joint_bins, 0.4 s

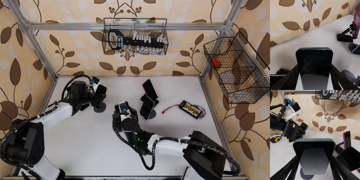R joints 58 91 43 32 39 5, 313 8 194, 92 33 -20, 34 -94 5, 71. L joints -14 96 62 -3 13 11, 453 155 157, 71 -40 -58, -51 -86 -3, 71. Camera -113 -57 884, 63 0 -78, 0 -100 0

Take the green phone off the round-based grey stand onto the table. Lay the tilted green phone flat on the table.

104 92 111 95 90 108 158 109 112 137 81 118 135 158
